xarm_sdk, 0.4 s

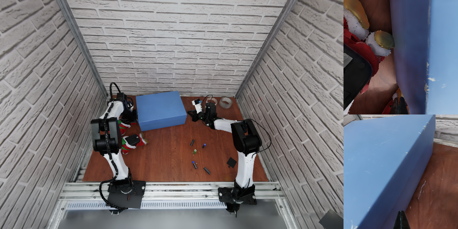R 502 -34 96, 53 74 -42, 71 -65 -27, 0. L 389 334 101, 23 -26 -94, 23 -92 32, 0. Camera -135 83 886, 61 1 -79, 7 -100 4
right.set_servo_cartesian([501.9, -34.1, 95.7, -147.4, -60.3, 18.2])
right.set_gripper_position(0)
left.set_servo_cartesian([388.6, 333.8, 100.7, 161.3, -9.0, 17.0])
left.set_gripper_position(0)

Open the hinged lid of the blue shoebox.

right.set_servo_cartesian([502.0, -33.6, 94.2, -147.5, -60.3, 18.4])
left.set_servo_cartesian([391.4, 334.2, 104.7, 161.2, -9.7, 17.0])
